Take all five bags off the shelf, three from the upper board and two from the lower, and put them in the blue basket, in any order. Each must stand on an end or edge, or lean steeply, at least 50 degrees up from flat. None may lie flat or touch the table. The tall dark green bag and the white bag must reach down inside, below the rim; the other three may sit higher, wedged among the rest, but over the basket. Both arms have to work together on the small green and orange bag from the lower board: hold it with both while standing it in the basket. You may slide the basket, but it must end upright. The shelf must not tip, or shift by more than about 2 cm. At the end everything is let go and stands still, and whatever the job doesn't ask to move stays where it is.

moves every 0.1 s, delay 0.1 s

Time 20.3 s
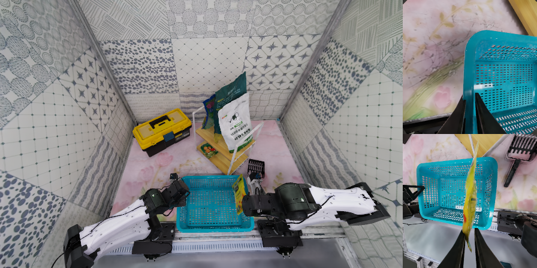C550 R538665295475593528597524507014 L466701312519590540598479502017

L499503497
L499503497
R501503501 L498503499498502502514
R501506502 L497503500498503502500
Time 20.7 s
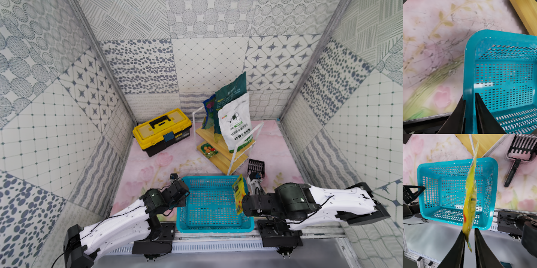C550 R538665295475593528597524507014 L466701311519590538598479501019

R502516503500499500490 L497502504499502502514
R502522505500498500490 L503490518507499498500
R502531507500497500490 L505487525510498497514
R501536507500496501490 L505486527511497497513
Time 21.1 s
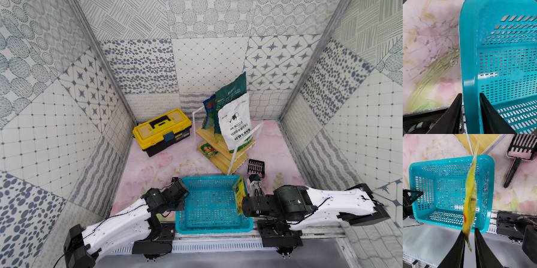C550 R540673296477593529597522508014 L463705306517595525599484494038

R499539506499495502490 L506482527512496496507
R497539506499495503490 L508477526514495495500
R495535506499495504490 L507467523515494495500
R493533505499495505490 L506458521515493494500
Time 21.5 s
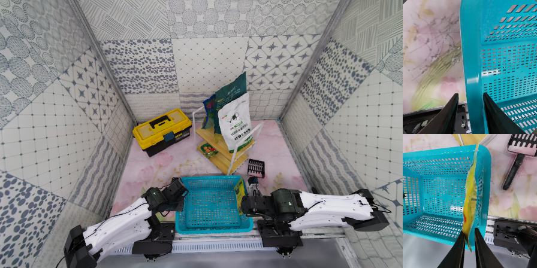C550 R543687299478593528598520510014 L462706305515596522599487492045

R493527502499495505490 L503448519515493494500
R493522500499496505490 L502443518516492494500
R492511499499497505490 L504453527519497496500
R492506499498498504490 L507465537523502498500
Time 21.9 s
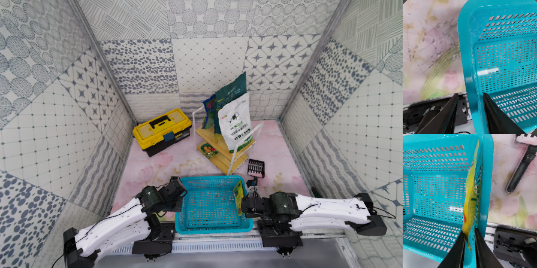C550 R544694299474592528596523513014 L462695302518596523598485487045

R491505499498499502514 L510475547526507500500
R489504499497499501512 L515475554529511500500
R492504498497499500508 L519474559532513500500
R498504497497499498500 L522473562533514499500
